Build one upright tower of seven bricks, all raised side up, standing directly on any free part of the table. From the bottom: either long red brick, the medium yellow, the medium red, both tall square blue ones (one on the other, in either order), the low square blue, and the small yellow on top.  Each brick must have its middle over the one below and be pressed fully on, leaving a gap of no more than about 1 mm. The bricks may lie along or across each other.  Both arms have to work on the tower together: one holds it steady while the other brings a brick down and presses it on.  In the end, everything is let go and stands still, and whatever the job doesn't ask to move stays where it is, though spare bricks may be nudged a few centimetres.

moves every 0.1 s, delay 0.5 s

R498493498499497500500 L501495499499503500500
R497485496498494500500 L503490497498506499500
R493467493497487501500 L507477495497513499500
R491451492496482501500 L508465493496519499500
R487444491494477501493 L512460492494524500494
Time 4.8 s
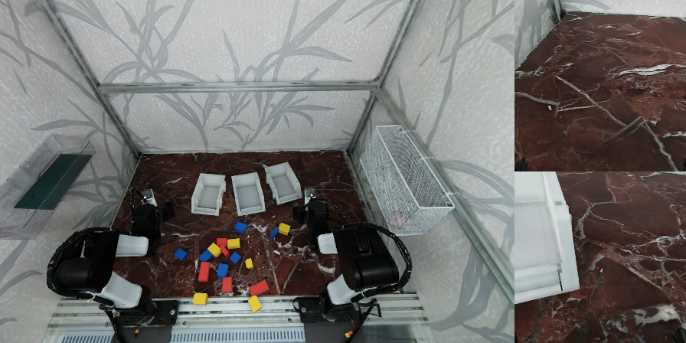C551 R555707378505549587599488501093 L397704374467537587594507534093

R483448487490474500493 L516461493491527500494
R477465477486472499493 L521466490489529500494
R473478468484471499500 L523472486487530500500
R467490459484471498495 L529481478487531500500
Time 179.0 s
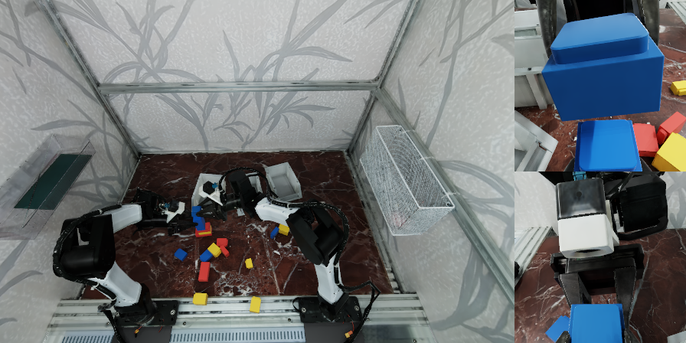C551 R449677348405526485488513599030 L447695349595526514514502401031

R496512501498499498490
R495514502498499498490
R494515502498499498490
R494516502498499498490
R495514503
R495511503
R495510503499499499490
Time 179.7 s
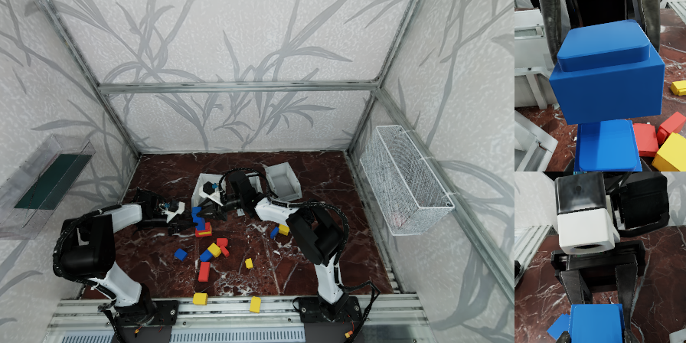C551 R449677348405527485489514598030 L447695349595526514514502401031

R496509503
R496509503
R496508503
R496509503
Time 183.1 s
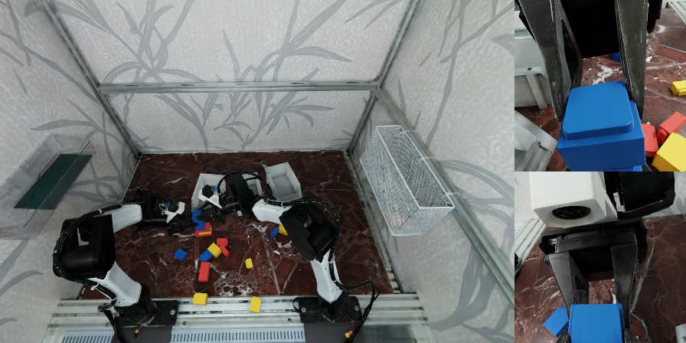C551 R447684349406529483487517598031 L447695349595526514514502401031

R503524490500499490490
R504528491502500487490
R506532492503502487490
R508536494504504487490
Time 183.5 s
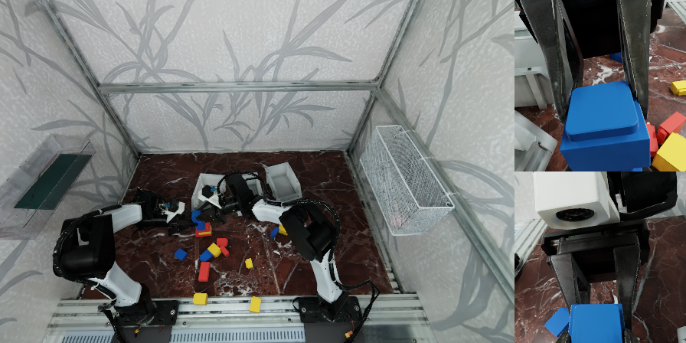C551 R447684348406528483487516598031 L447695349595526514514502401031

R509538497504505487490
R511542499503506487490
R512545498498507484490
R513549497494508481490
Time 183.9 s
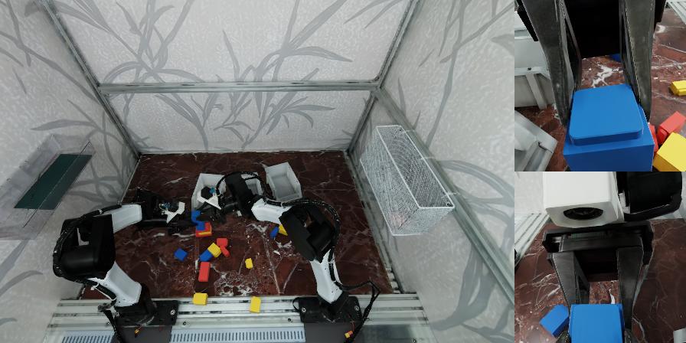C551 R447684348406530483485510598031 L447695349595526514514502401031

R513547498493508481490
R513547498492508482490
R513547498491508483490
R513547498491508483490
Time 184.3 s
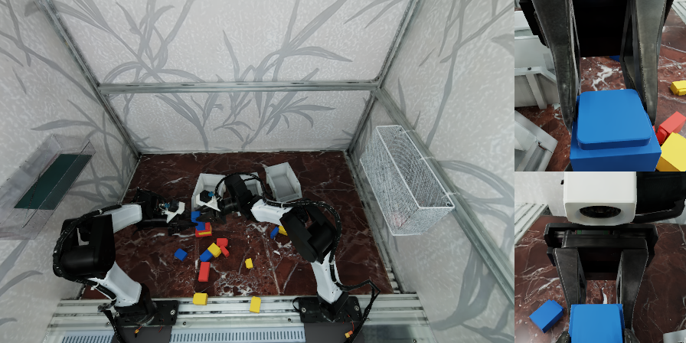C551 R447684348406531485484500599031 L447695349595526514514502401031

R510537499493506487490
R508527500495505492490
R505515501496504495490
R502505502497503497490
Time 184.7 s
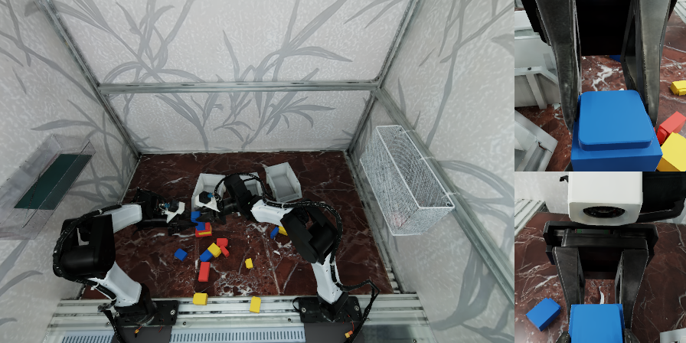C551 R447684347406533487485497599031 L447695349595526514514502401031

R502505503497504497490
R502506503497504496490
R502506503498504496490
R502506503498504496490
R502506503498504497490
R502506503498504497490
R502506503498504497490
R502506503499503497490
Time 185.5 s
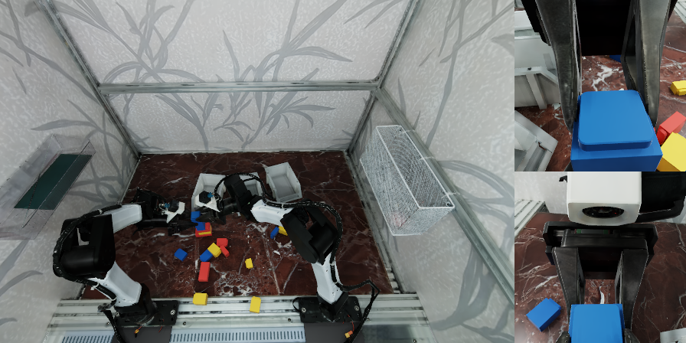C551 R447684347406533487485498599031 L447695349595526514514502401031

R501503501500501498490
R500500500500500500490
R501496500
R501492501
R501487501
R501483500
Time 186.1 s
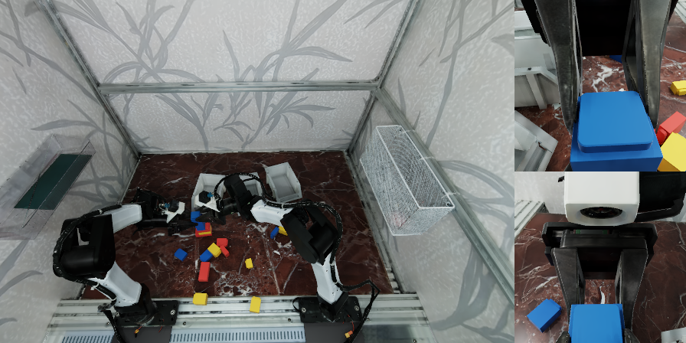C551 R446684347407533487486499599031 L447695349595526514514502401031

R501479501
R501475501
R503476502498500505490
R505478503494501508490
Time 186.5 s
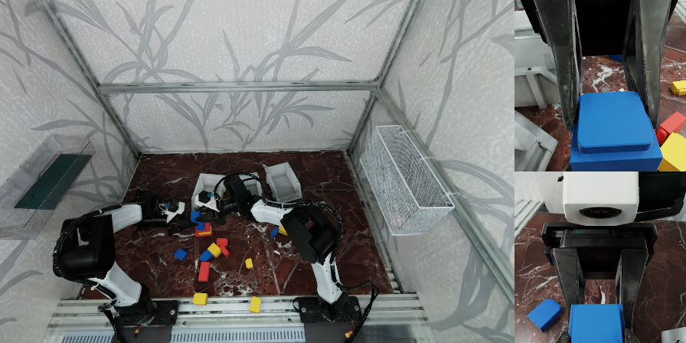C551 R446684347407534487486500599031 L447695349595526514514502401031

R507479504491502510490
R508480504489502512490
R507481503493500511490
R506481504497500509490
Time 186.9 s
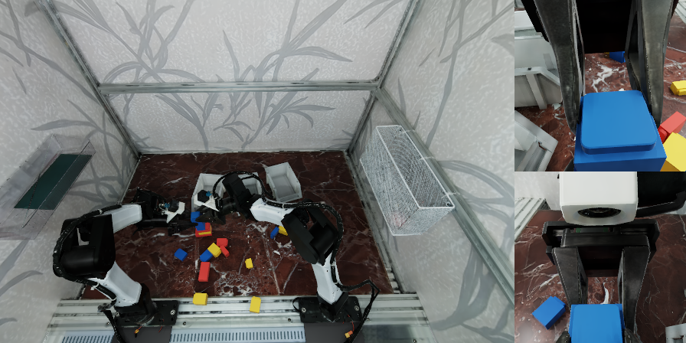C551 R447684347408536486486503599031 L447695349595526514514502401031

R504482504501499508490
R503482504503499508490
R503482504504499507490
R504483504505499507490
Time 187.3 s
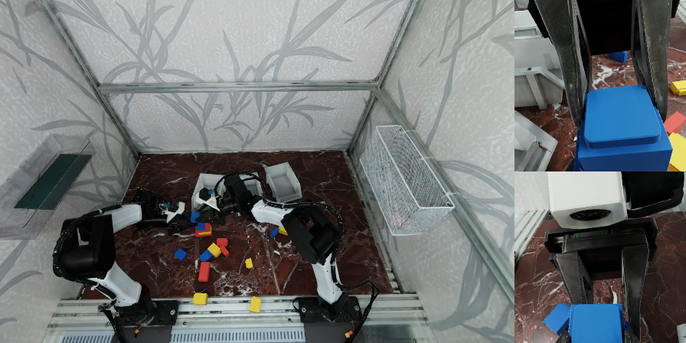C551 R447684346406532485489514598031 L447695349595526514514502401031

R503484504505499506490
R502485503505499506490
R500487501504499504490
R500490499503499503490
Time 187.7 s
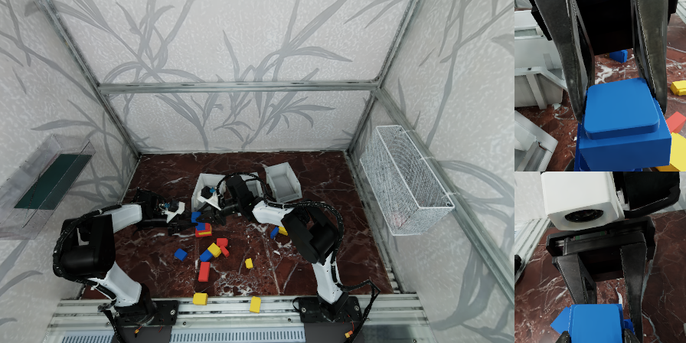C551 R447683346406530484490519598031 L447695349595526514514502401031

R500493499
R500495500
R500497500
hold
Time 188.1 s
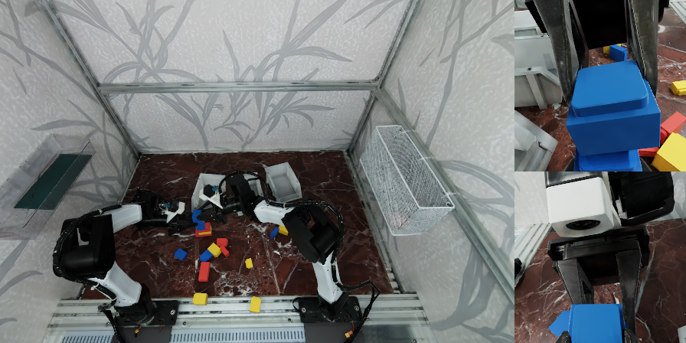C551 R448681348405526484488517598031 L447695349595526514514502401031

hold
hold
R499503502
R498506503499501499490
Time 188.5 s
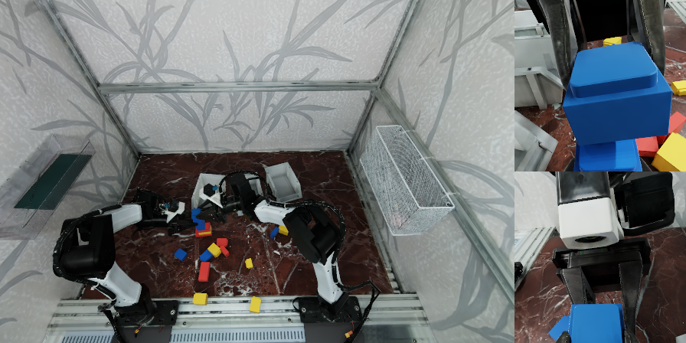C551 R448679347404524484487515598031 L447695349595526514514502401031

R497508505
R496511506499501498490
R496511506
R496512506
R496514506498501498490
R496515506498501498490
R496516506498501497490
R496516506498501497490
R496517506497501497490
R496517506497501497490
R496518506497501497490
R496517506497501497490
R496517506498501497490
R496516506498501497490
R496517506497501497490
R496516506497501497490
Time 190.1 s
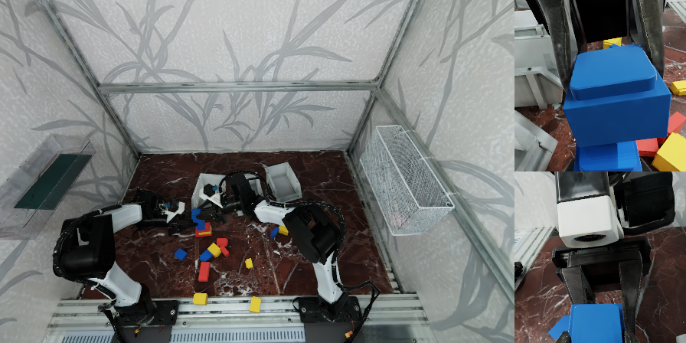C551 R448680347404524484487515598031 L447695349595526514514502401031

R496516506497501497490
R496515506498501498490
R496515506498501498490
R497513505
R498506504
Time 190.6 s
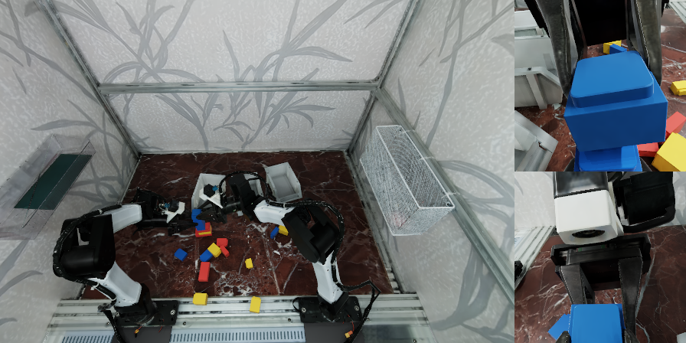C551 R448680348405525483487516598031 L447695349595526514514502401031

R499503502
R500502501
hold
hold
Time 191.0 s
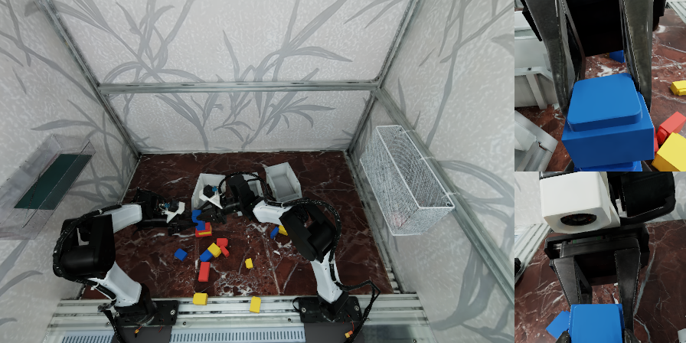C551 R447683348405526483487517598031 L447695349595526514514502401031

R501506500498501498490
R502510500497501497490
R503513499497501496490
R503516499496501496490
R504517494495500496490
R504517490494498496490
R504516490494498496490
R504517487494497496490
R504518484493497495490
R505518482492496495490
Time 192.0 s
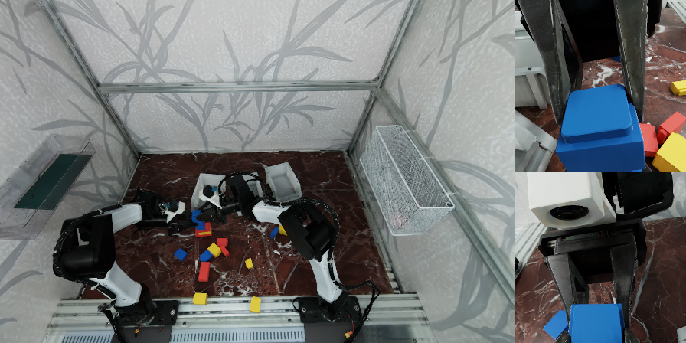C551 R447684349405526483488518598031 L447695349595526514514502401031

R506518482492496495490
R506517483492496496490
R505516482493496496490
R504516482493495496490
R503515481493495496490
R503515482493495496490
R503515482493495496490
R503515482493495496490
R503515481493495496490
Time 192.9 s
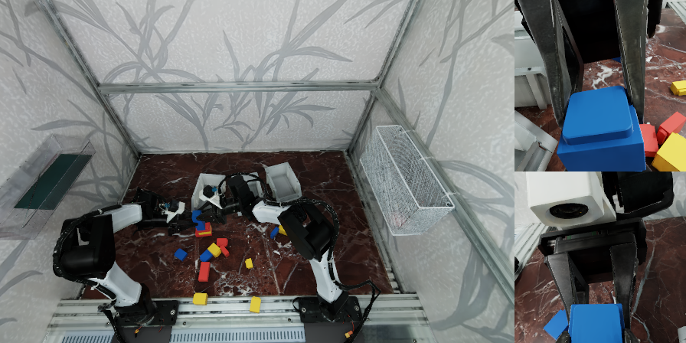C551 R447684349405526483488518598031 L447695349595526514514502401031

R503515481493495496490
R503515482493495496490
R503515483493495496490
R503515483493495495490
R503516487496496492490
R504517492498497489490
R504520492501498487490
R505523493503499486490
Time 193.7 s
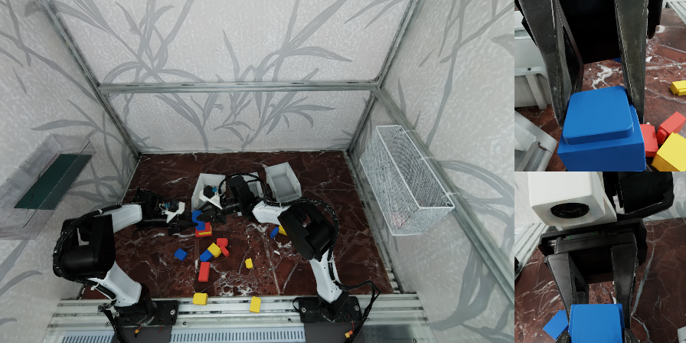C551 R447684349405526483488517598031 L447695349595526514514502401031

R507527494505501487490
R508531496507502488490
R509534498506503489490
R511537500505504489490
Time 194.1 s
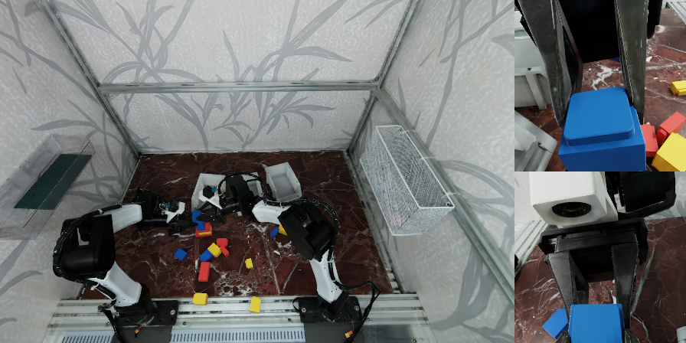C551 R447685348405527483487516598031 L447695348595526514514502401031

R511540500501505486490
R512543499497506482490
R512542500495506482490
R512542499494506483490
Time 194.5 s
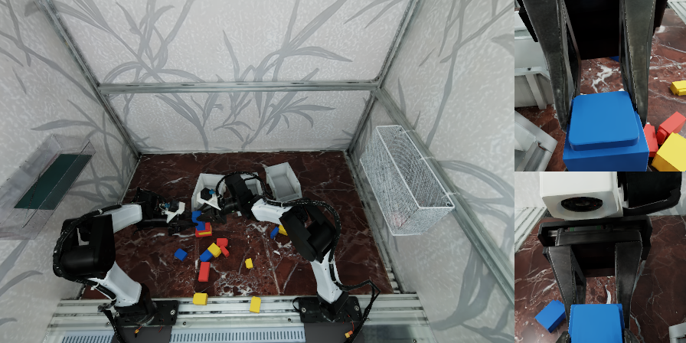C551 R447685348407532485486507599031 L447695348595526514514502401031

R512541499493506484490
R513541499493505485490
R510531500495504489490
R507522501497503494490
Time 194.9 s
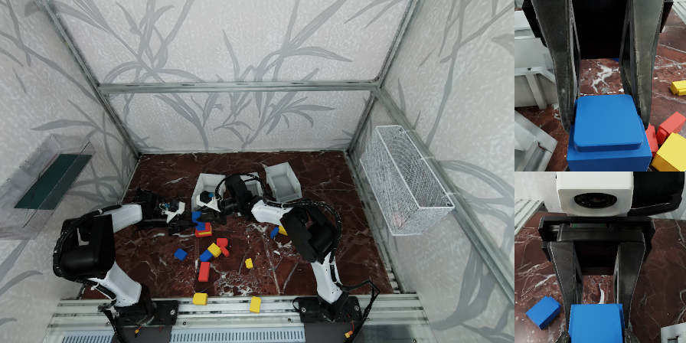C551 R447686348407533487486500599031 L447695349595526514514502401031

R504510503499502497490
R501499504500502499490
R502500504
R502501504
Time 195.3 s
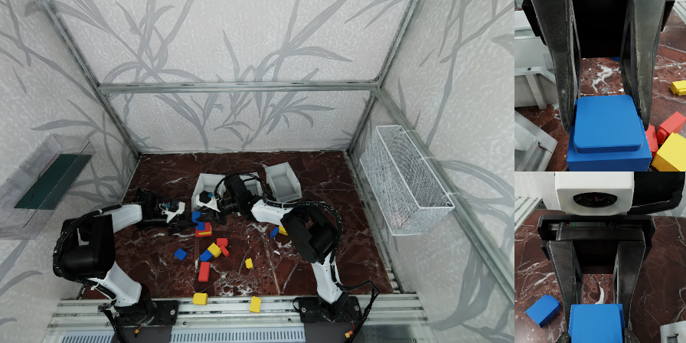C551 R447686348407534488487500599031 L447695349595526514514502401031

R502501504
R502501504
R502501504
R502501504
R502501504
R502501504
R502500503500501499520
R501500503500501499520
R502499503500501499518
R500492504502501502500
R502478505504500503500
R505467506505500504500
R506457507506500501500
R506444509509499500500
R505445508511498493500
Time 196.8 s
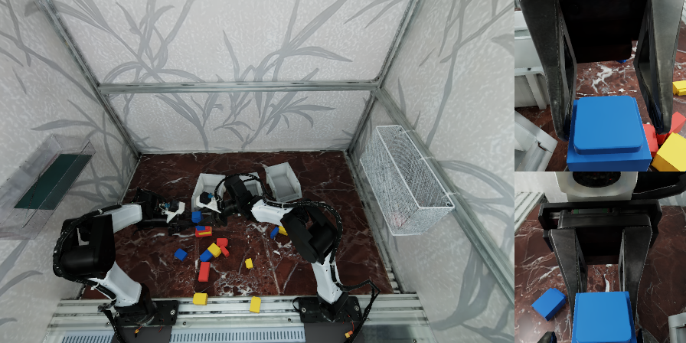C551 R448688347408538486487504599049 L447695349595526514514502401031

R507452507513497488500
R515468506513498482500
R525484503512499477500
R538496499511499476500
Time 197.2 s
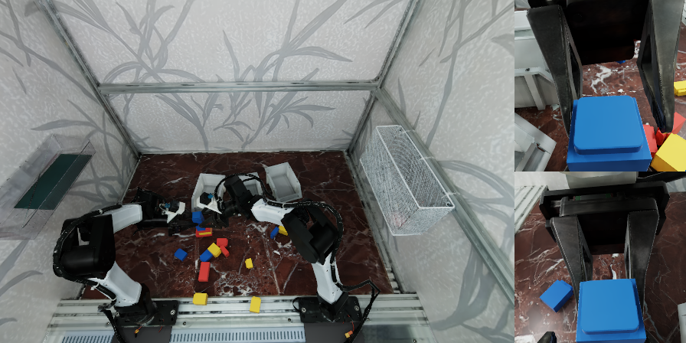C551 R449689346411542484487510599049 L447695348595526514514502401031

R546499496511498476500
R543497498511498481500
R543489498513498483500
R543484500515498484500
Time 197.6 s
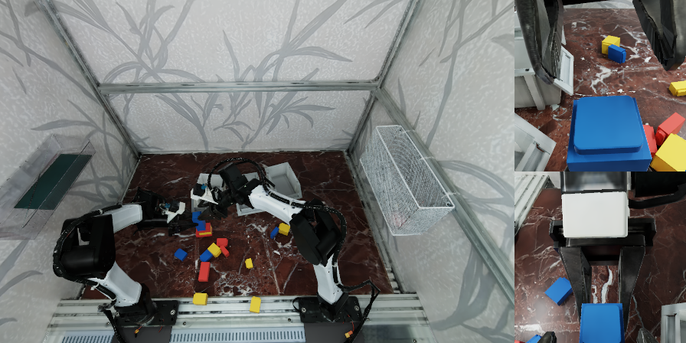C551 R451679348417554484485506599049 L447695348595526514514502401031

R539481503515498487500
R541486500514498485500
R543492498514498481500
R533492500512498486500
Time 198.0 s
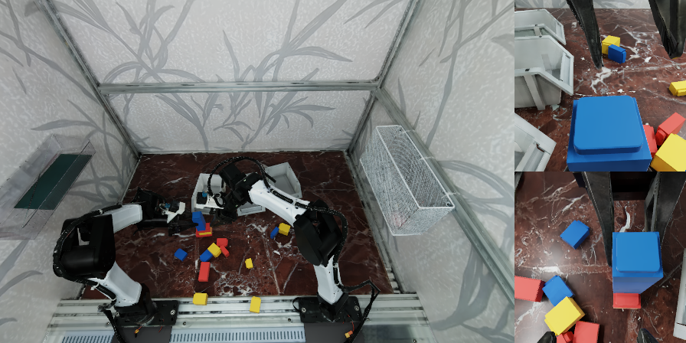C551 R462685343436574481483510598049 L447695348595526514514502401031

R532496497512498484500
R532501492512497481500
R532507487512497477500
R531509485513497476500
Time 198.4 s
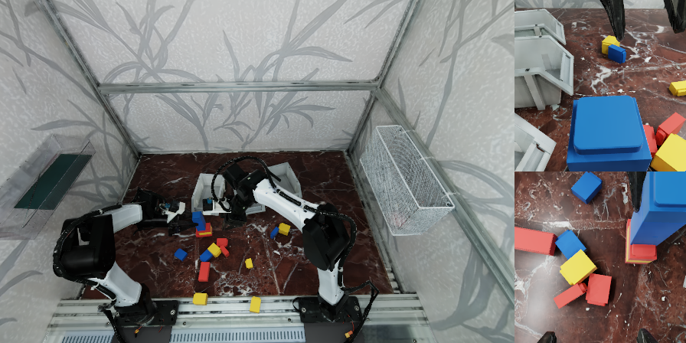C551 R473685340450585484481508598049 L447695348595526514514502401031

R527511487513498476500
R525512489513499477500
R520510492513499479500
R517511493512500481500
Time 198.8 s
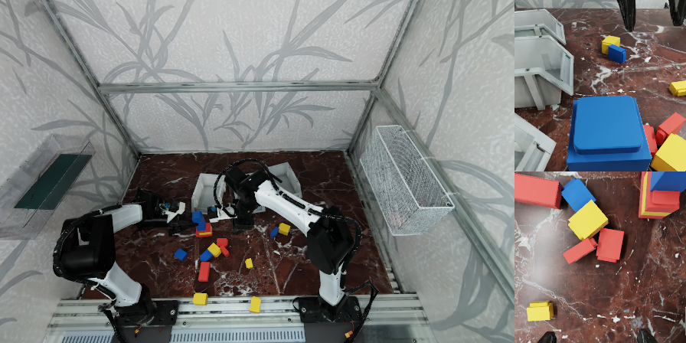C551 R483688336468594487480506598049 L447695348595526514514502401031

R514511496511501483500
R512513497510501484500
R510514498509501485500
R509514498508501486500
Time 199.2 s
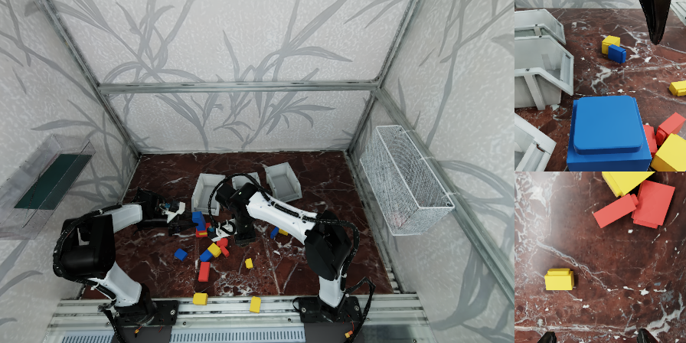C551 R489694328492599493475505597049 L447695348595526514514502401031

R508511500508501487500
R508509501507501489500
R507508501507501490500
R507507501506500491500
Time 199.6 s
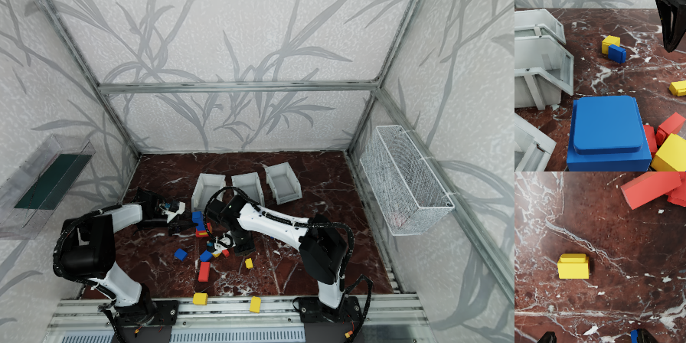C551 R493699322509600500474503597049 L447695348595526514514502401031

R506507501506500491500
R507507500506500490500
R507508501506500491500
R506506501505499492500
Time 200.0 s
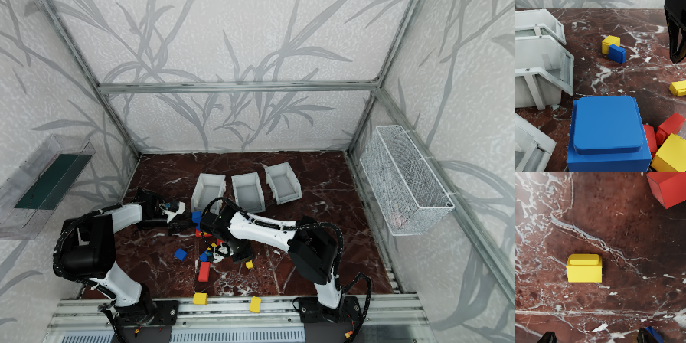C551 R494703319521598503474502597049 L447695348595526514514502401031

R506504504505499494500
R505504506505500495500
R505505506504500496500
R504505507504499497500
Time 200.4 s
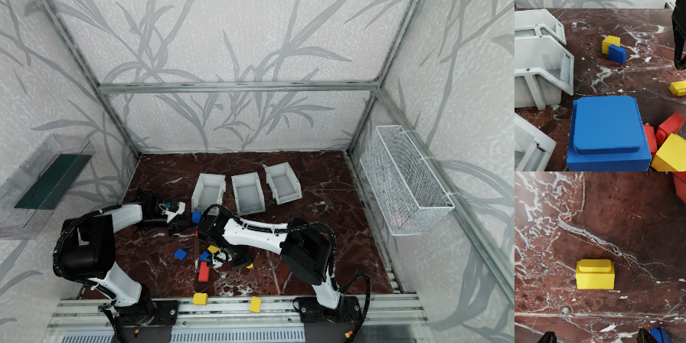C551 R494707317528596505474502597049 L447695348595526514514502401031

R504505507504499497500
R501505508504499499500
R500503508504499499500
R500502508504499499500
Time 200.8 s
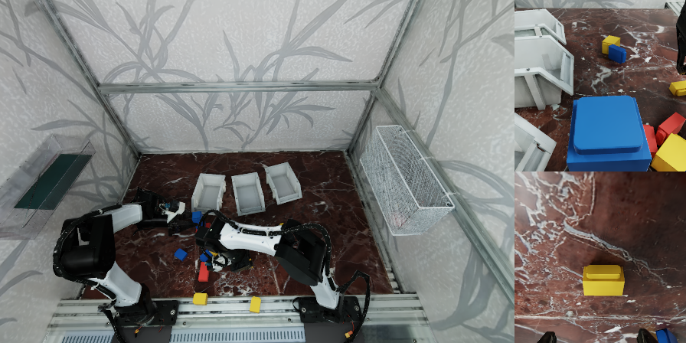C551 R495709315532594507474502597049 L447695348595526514514502401031

R500500508504498500500
R500499508504498500500
R500499508504498500500
R499498509504498500500
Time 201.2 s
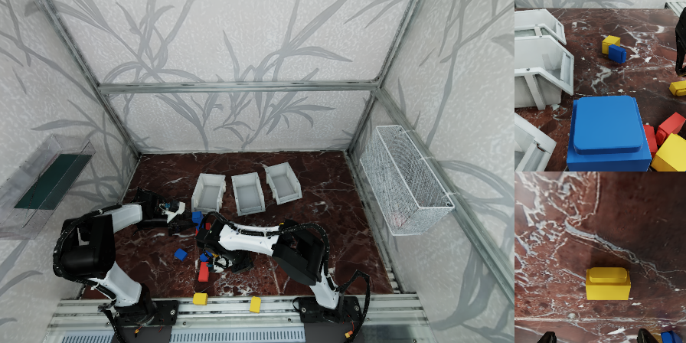C551 R496711315534594506475503597049 L447695348595526514514502401031

R499498508503499500500
R499498506
R499498504
R499498503
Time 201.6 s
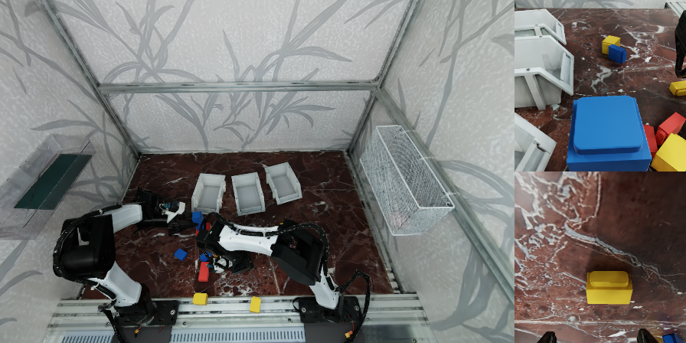C551 R496711315535594507475502597049 L447695348595526514514502401031

R498499502
R498499501
R498499501
R498499501
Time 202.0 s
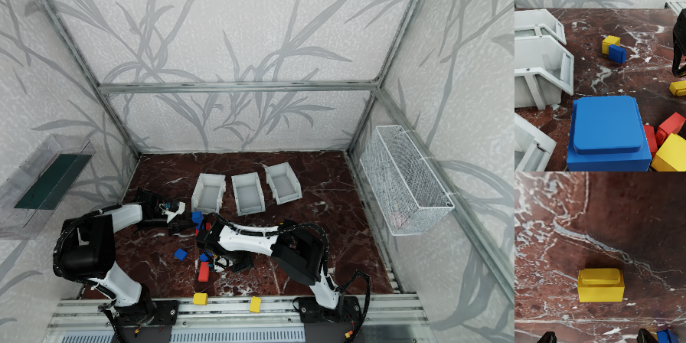C551 R496711316535593509474500597049 L447695348595526514514502401031

hold
hold
hold
hold
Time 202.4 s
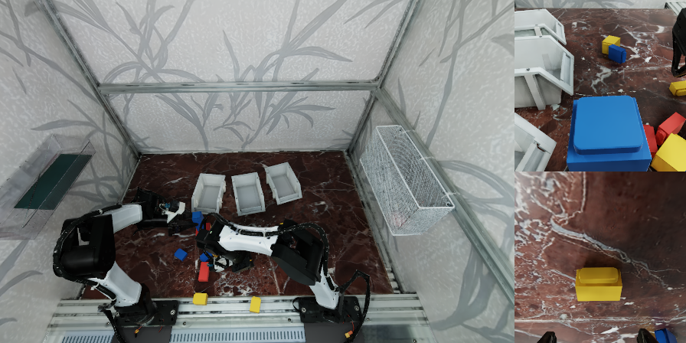C551 R496711317535593510474499597049 L447695348595526514514502401031

R500503499500500499505
R500505499500500499505
R500508499
R500509500
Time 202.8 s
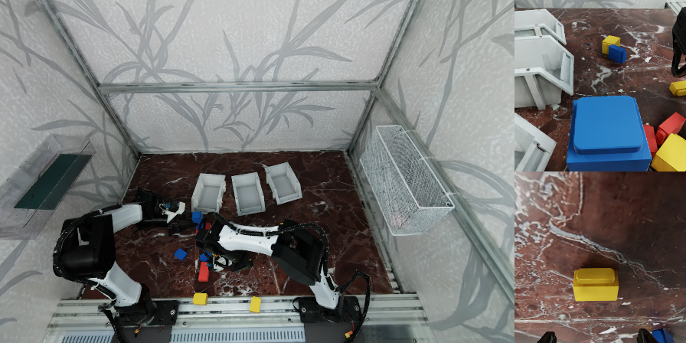C551 R496711317534593510474499596049 L447695348595526514514502401031

R501509500
R502510500
R504512499
R505511499
R505512498
